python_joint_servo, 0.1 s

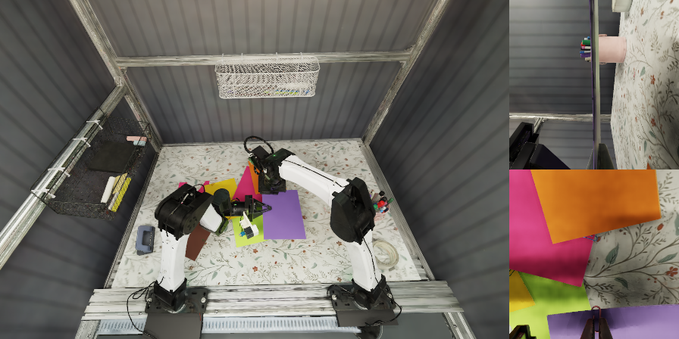R joints 39 123 108 -66 7 41, 362 -25 112, 21 2 -98, -3 -100 -3, 5. L joints -27 124 40 81 63 90, 290 -12 101, 0 -100 -3, -5 3 -100, 0. Camera -79 23 821, 62 2 -79, -1 -100 -3
right.servo_j([0.688, 2.144, 1.891, -1.145, 0.130, 0.723])
right.gripper.move(0.005)
left.servo_j([-0.467, 2.160, 0.692, 1.420, 1.097, 1.568])
left.gripper.move(0.000)

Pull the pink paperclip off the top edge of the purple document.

right.servo_j([0.641, 2.258, 2.037, -1.198, 0.127, 0.673])
right.gripper.move(0.000)
left.servo_j([-0.469, 2.159, 0.694, 1.432, 1.095, 1.565])
